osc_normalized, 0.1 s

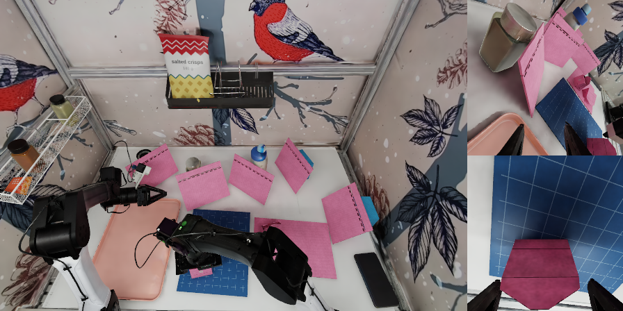R 166 67 64, -1 -1 -100, 24 -97 1, 89. L 404 239 112, 32 -89 -32, -60 -45 67, 43. Camera -86 -64 875, 67 4 -74, 4 -100 -2

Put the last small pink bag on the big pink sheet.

[0.000, 0.000, -0.024, 0.000, 0.000, 0.000, -0.91, 0.000, 0.000, 0.000, 0.000, 0.000, 0.000, 0.11]
